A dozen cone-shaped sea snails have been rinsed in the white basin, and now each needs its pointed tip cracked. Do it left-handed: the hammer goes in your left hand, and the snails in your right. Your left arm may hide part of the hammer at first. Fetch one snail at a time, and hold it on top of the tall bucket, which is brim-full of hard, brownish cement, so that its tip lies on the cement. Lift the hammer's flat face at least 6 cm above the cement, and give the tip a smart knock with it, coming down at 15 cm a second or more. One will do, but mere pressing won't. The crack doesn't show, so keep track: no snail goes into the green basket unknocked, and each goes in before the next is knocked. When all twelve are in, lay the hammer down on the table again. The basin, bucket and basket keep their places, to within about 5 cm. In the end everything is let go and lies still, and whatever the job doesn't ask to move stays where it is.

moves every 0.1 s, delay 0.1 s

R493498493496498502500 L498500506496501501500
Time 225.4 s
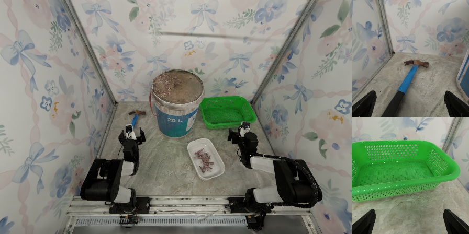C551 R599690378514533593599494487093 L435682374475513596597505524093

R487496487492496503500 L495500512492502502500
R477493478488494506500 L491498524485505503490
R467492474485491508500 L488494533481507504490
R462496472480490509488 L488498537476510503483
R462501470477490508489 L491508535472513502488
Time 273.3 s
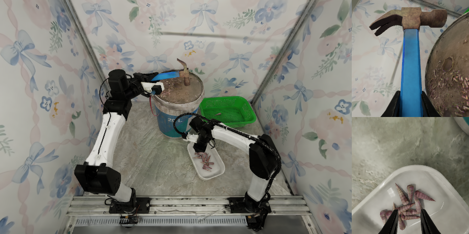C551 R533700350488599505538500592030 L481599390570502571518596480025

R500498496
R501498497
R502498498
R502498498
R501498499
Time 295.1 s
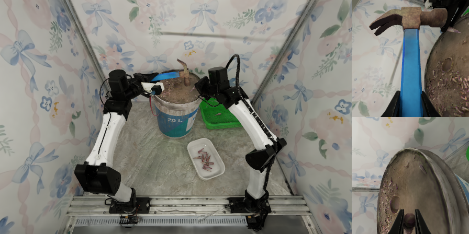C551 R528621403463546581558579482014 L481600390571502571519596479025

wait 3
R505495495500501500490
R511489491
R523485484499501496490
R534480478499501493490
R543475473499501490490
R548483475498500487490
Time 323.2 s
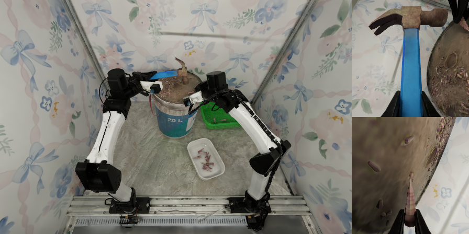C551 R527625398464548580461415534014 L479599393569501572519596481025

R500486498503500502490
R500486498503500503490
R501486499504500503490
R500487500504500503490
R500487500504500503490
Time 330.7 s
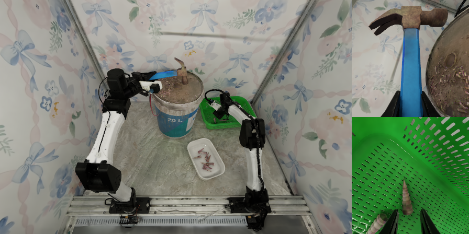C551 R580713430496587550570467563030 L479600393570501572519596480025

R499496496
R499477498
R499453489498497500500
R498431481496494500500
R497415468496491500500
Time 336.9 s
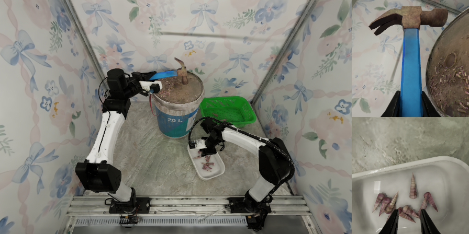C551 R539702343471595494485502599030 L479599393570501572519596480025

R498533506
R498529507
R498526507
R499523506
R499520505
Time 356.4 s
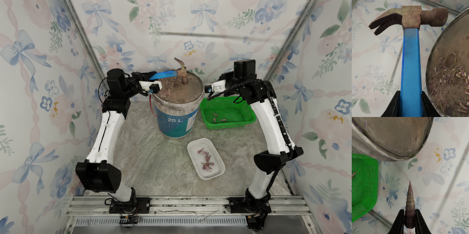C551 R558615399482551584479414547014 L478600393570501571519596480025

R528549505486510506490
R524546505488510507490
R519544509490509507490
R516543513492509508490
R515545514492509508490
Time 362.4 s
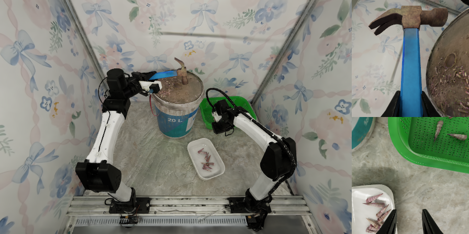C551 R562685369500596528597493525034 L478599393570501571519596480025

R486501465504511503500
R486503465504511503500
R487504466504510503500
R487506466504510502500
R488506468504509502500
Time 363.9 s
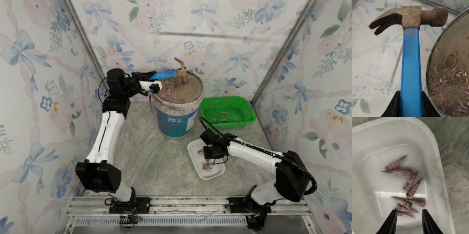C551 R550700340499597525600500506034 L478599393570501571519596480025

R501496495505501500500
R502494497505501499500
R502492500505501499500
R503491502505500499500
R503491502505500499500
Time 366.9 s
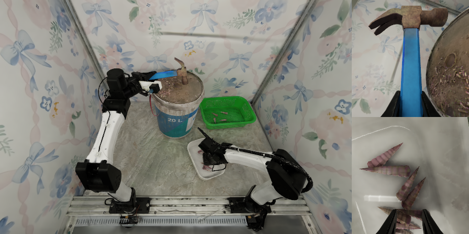C551 R551713338501596528600498504034 L478599393570501571519596480025

R496513506
R497512505
R498512505
R498512505
R498509505
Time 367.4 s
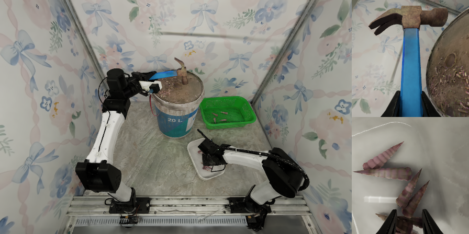C551 R551717338500596529600498504034 L478599393570501571519596480025

R498507504
R498505504
R499505504
R499505503
R499505503
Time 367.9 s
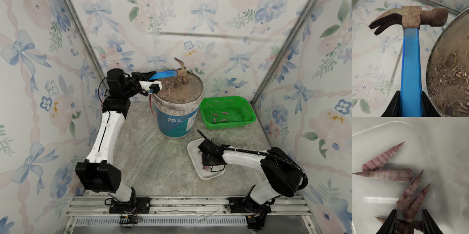C551 R550718338500596529600499504034 L478599393570501571519596480025

R500504503
R500502502
R500502501
hold
hold
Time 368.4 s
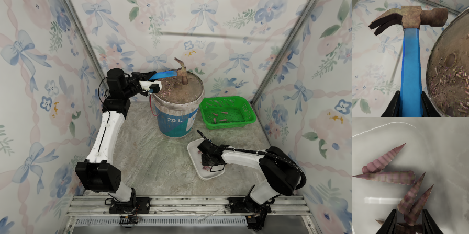C551 R550718339500596529600499504034 L478599393570501571519596480025

hold
hold
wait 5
R501501500499500500466
R501501500499500500466
R503501498499500499485
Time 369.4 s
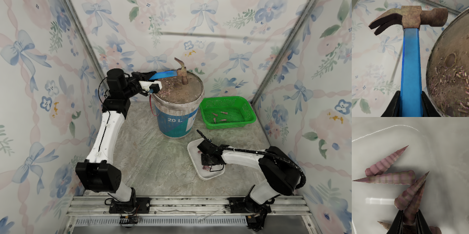C551 R549718340499595530600500504016 L478599393570501571519596480025

R503500498499500499485
R503500498499500499485
R503490498
R503479498
R502468498
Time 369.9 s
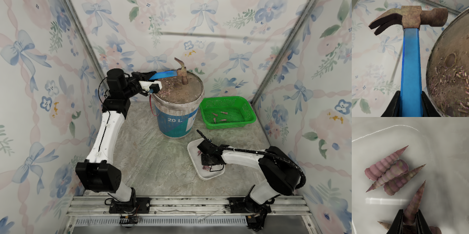C551 R549718339499596529600500503016 L478599393570501571519596480025

R500457500
R496461503502499502490
R497471502502499502490
R499483500
R499487500
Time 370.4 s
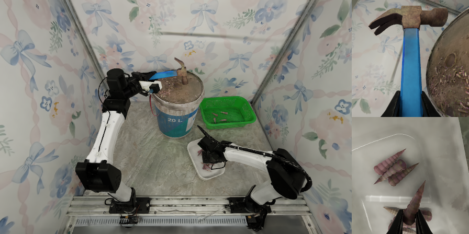C551 R551711338502596527600497503016 L478599393570501571519596480025

R497486502502499502490
R496486504503499503490
R495486504503499503490
R495489504503499503490
R497494502
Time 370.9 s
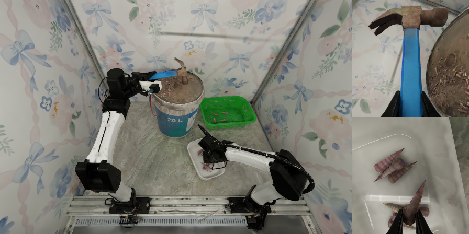C551 R550708339501596528600498503016 L478599393570501571519596480025

hold
hold
hold
R498494500
R497486500
R492475502503492498490
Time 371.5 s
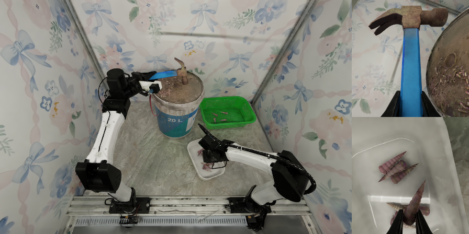C551 R550707339500596529600499504016 L478599393570501571519596480025

R488468503505484497490
R487467502507478494490
R488469501508475491490
R490471501509474489490
R491471502510474489490
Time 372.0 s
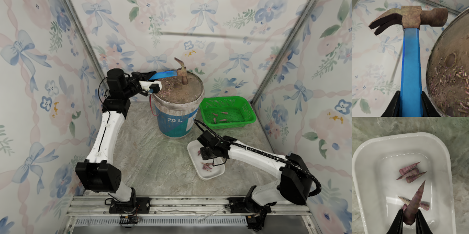C551 R544694341495593536596495527016 L478599393570501571519596480025

R492469503511474488490
R492467505511474488490
R492465506512474488490
R492465506512474487490
R494464506512475486490
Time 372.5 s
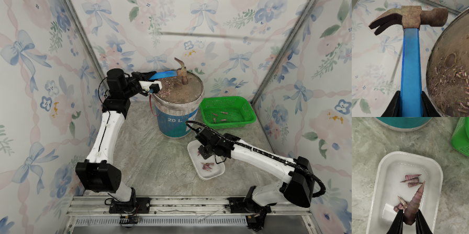C551 R540681342492589546582479554016 L478599393570501571519596480025

R494463506513475486490
R495462507513476485490
R496462507513476485490
R497460508514477484490
R498460509514477483490
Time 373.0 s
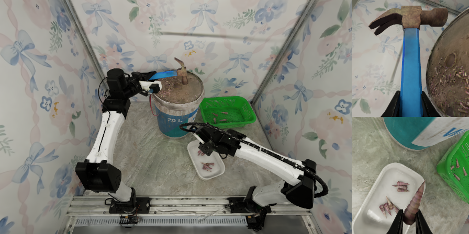C551 R537666345490582556558459570016 L478599393570501571519596480025

R499459510515478482490
R499458511515479482490
R500459512515480481490
R500459513514480480490
R500460515514481478490 L502501497
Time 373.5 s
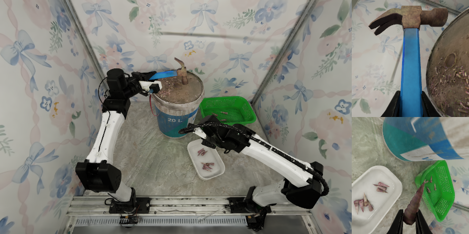C551 R537649349488573568529437572016 L478599393570501571519596480025

R499462518514483477490 L504501494
R500465522514485475490 L507502490500499500490
R500467524513486474490 L509504486
R500467527513487473490 L509503485
R500467529513488473490 L508499483
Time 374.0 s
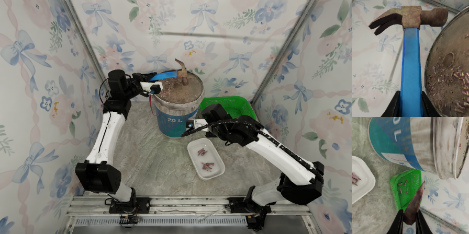C551 R537633355489563577500423564016 L479601392569502572519596479025

R499468532512490472490 L505495486
R498470534512491471490 L503495488
R498483525508494478490 L502496491
R497487527507495477490 L503498492
R495486532508495476490 L503498492
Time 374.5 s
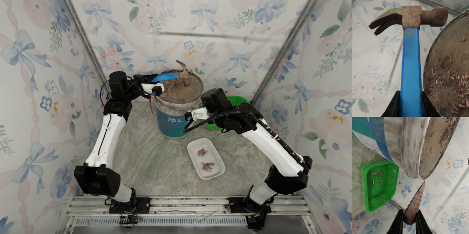C551 R537619365496553585468419549016 L480601390569502573519596479025

R494488529507497482490 L503497493
R492495534507497479490 L502495494
R489497538507497478490 L500495497
R488497533507498483490 L500497499
R488509531506499487490
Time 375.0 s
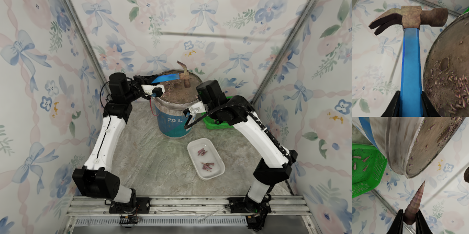C551 R535615377504546589446427541016 L481600388569501572519596480025

R489516525505499490490
R489519524505500492490 L500501501
R490515522505500494490 L500502501
R492508519506500497490 L500502501
R492506517506501498490 L500502501
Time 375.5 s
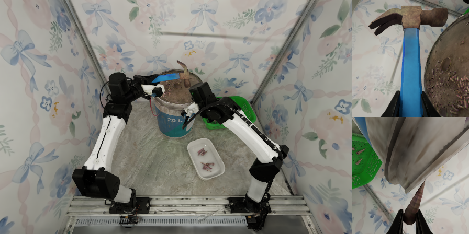C551 R532622383508544589435434538016 L481600388569501572519596480025

R494505514505501499490
R495504511504501500490
R496507509504501501490
R497510508503502501490
R497512506
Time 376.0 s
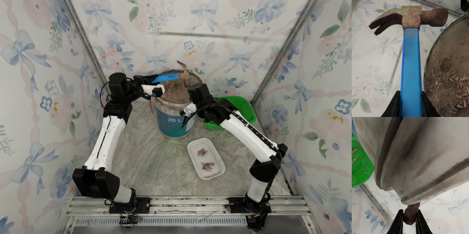C551 R531624385508541591435433536016 L481600388569501572519596480025

R497514506
R498514505
R498513504
R498513504
R498513504
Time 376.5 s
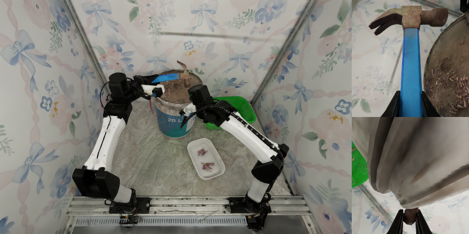C551 R531624386508539592436431535016 L481600388569501572519596480025

R498513504
R498513504
R498513503
R498513502498500498490
R498512501497499498490
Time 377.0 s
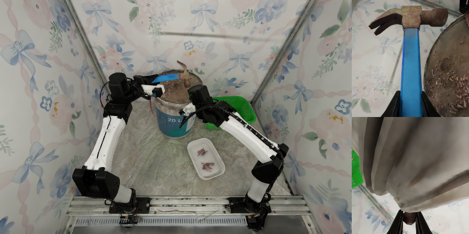C551 R531624387508538592437430534016 L481600388569501572519596480025

R499512501497499497490
R498512500496499497490
R498511500496499497490
R499511500496499497490
R499511500496499497490
R499510501497500497490
R499509501497500498490
R499509501497500498490
R499509501497500498490
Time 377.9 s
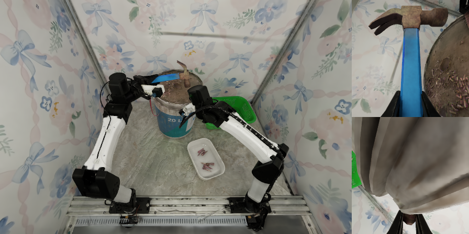C551 R531624387508537592437430534016 L481600388569501572519596480025

R499509501498500498490
R499509501498499498490
R499509501498499498490
R499509501498500498490
R499509501498500498490
R499509501498499498490
R499509501498499498490 L504499503
R499509501498500498490 L508498505
R499509501498499498490 L510498506
R499509501498499498490 L507496506
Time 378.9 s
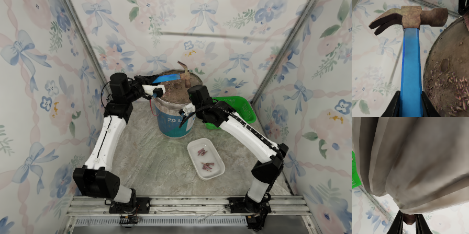C551 R531624387509538592437430534016 L483602389570502571519596479025

R499509501498500498490 L504492505
R499509501498499498490 L504489504502497500490
R499509501498499498490 L505488504502497500490
R499509501498499498490 L507489505
R499509501498500498490 L505492505
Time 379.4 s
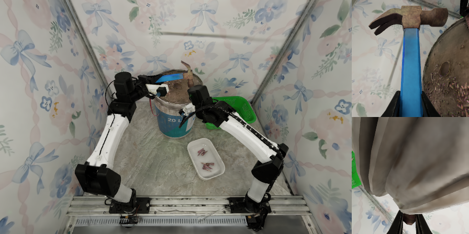C551 R531624387509538592437430534016 L486601390570502571519596480025

R499509501498499498490 L501494504
R499509501498499498490 L498496502
R499509501498499498490 L498495501
R499509501498499498490 L498495501
R499509501498499498490 L499495501
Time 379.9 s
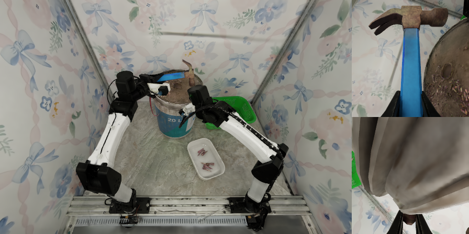C551 R531624387509538592437430534016 L487601391569502572519596480025

R499509501498499498490 L499495501
R499509501498499498490 L499497501
R499509500498499498490
R499509500498499498490 L501502500
R499509501498499498490 L501502501
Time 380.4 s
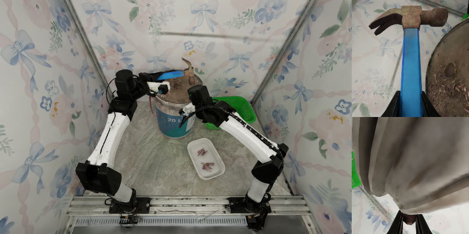C551 R531624387509537592437430534016 L486599391568501573519596481025

R499509501498499498490
R499509500498499498490
R499509500498499498490
R499509501498499498490
R499509501497499497490 L500498499
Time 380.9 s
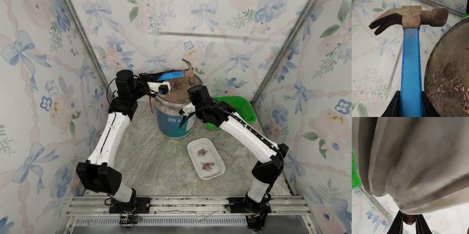C551 R531624387509537592438430534016 L486600392568502573519596480025

R499509500497499497490 L500498499
R499508500498499498490 L500513499507501506490
R499509500498499497490 L500528499512501512490
R499509500497499497490 L500543499517501517490
R499509500497499498490 L500547497520501520490
R499509500498499498490 L499538494524501521490
R499508500498499498490 L499527491529501522490
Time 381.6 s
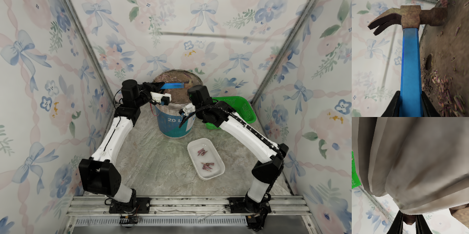C551 R531624387509537592438430534016 L486614393568502574503600494025

R499509501497499497490 L500516492515501515490
R499508500497499497490 L502503497500502505490
R499508500497499497490 L501493501488501499490
R499509500498499497490 L496484499483501493490
R499509500498499498490 L492478495483501489490
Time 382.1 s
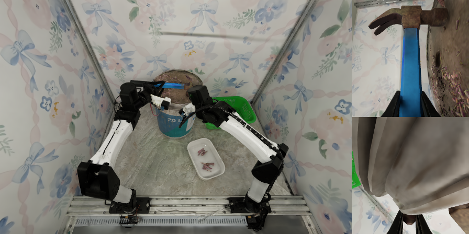C551 R531624387509537592438430534016 L487609391568499573496600506025

R499509500498499498490 L489480492484501488490
R499509500498499497490 L490489494485501489490
R499503500498499497490 L490496496485501490490
R499499500497499497490 L493500496486501490490
R499496500498499497490 L494501496487501491490
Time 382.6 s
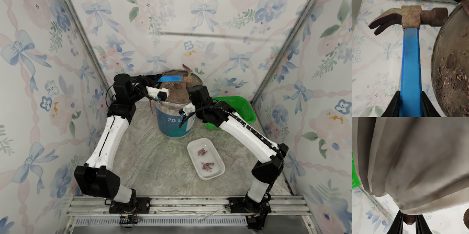C551 R531624387509538592437430535016 L484601390568499573507600495025

R499493500 L495500497489501492490
R500491500 L494499497491501493490
R500488500 L494497497492501493490
R500486500 L494498497492501493490
R500485499 L495498497493501494490
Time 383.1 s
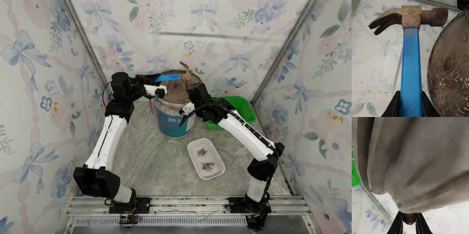C551 R531623387510541591435434537016 L483600389569501573515598485025

R500485499 L496500497494501495490
R501486499502500502490 L497501498495501497490
R501486499503500502490 L498502498496501497490
R501486499503499503490 L498501498497500498490
R501486499503499503490 L497501499497500498490
